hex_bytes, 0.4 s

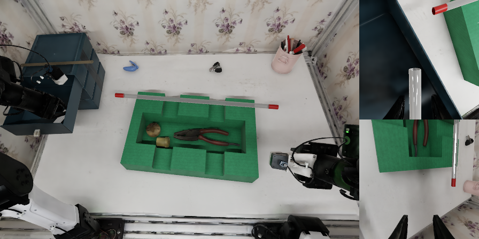R 277 544 172, -19 84 51, 14 -49 86, 32. L -397 567 345, 30 92 25, 87 -16 -46, 32. Camera 748, -4 88 47, 100 4 0

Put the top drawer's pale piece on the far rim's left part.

800800800800800800A317EA7F7846804806803A3E
